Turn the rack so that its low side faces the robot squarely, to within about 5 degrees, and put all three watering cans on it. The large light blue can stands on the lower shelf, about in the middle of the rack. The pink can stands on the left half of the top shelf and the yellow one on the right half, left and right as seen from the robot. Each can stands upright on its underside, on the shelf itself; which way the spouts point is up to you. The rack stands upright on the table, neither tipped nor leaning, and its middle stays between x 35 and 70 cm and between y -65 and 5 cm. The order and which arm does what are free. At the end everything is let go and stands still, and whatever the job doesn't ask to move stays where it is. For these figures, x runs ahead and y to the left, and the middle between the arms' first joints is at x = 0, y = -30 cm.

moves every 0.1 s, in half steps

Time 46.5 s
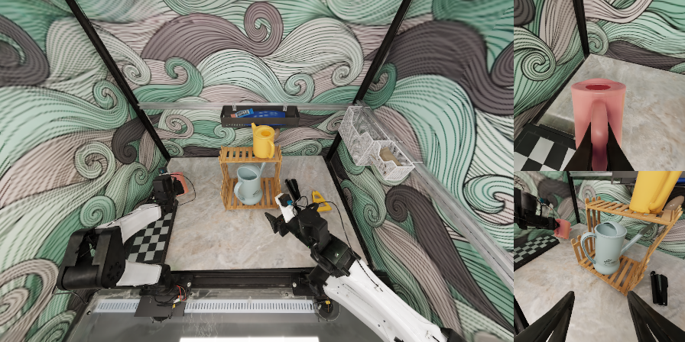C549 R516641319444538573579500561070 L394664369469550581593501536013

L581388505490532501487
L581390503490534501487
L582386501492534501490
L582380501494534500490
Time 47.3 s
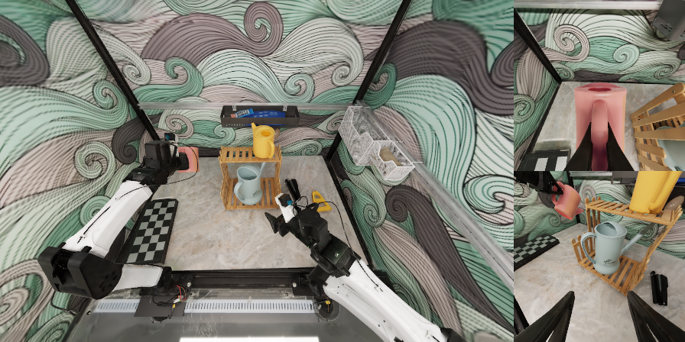C549 R516641319444538573579500561070 L420622375496548588600501504013

L596412502490536501490
L598424498492534501490
L596428496494532500490
L580446493496524500490
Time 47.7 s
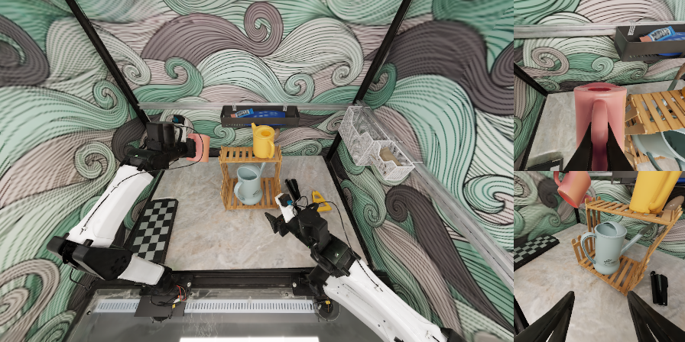C549 R516641319444538573579500561070 L435607378511548587599500487013

L562458497498518500490
L536480495498510502490
L518494495498506502490
L507500493
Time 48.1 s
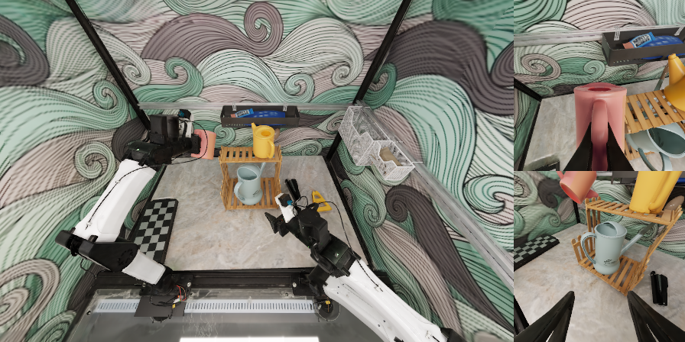C549 R516641319444538573579500561070 L441603378516549586598501482013

L506496496
L506494498
L506494498
L506492498
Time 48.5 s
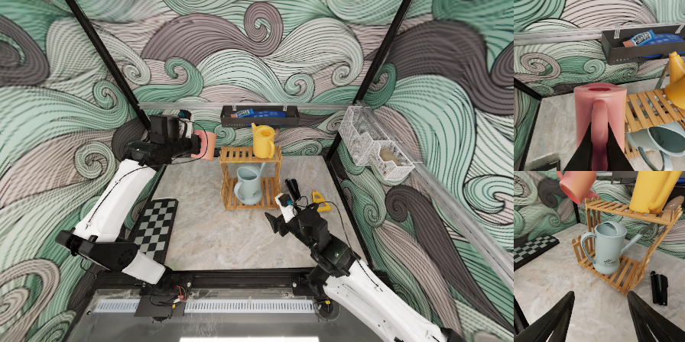C549 R516641319444538573579500561070 L441604377516549586598501481013

L504492500
L502492500
L502492500
L500496500
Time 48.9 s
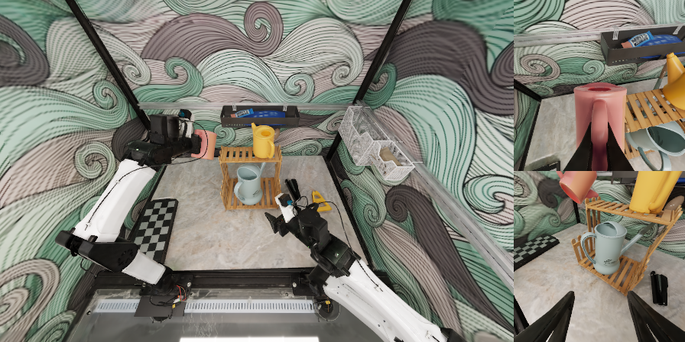C549 R516641319444538573579500561070 L441603377516549586598501481013

hold
hold
L493470507520496498490
L485442515538490497490
L477426508556488493490
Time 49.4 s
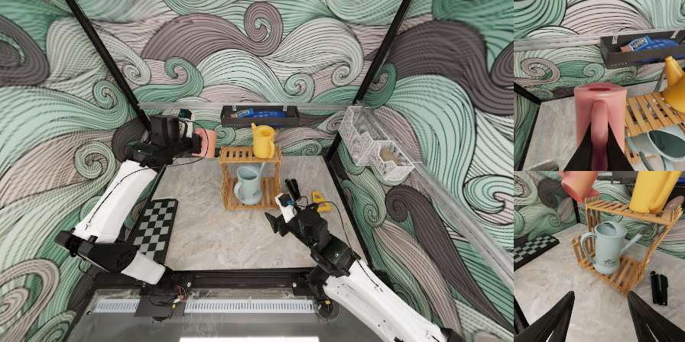C549 R516641319444538573579500561070 L441602379516543589598502481013

L467408495570484492490
L462394481579484489490
L462380477587482487490
L466378477591482484490
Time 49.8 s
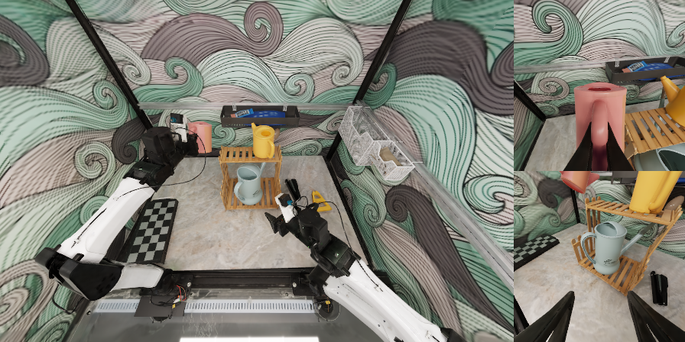C549 R516641319444538573579500561070 L438596377513515598599504487013

L468382475591480482490
L482406473585482483490
L496426472579484483490
L542464474561494485490
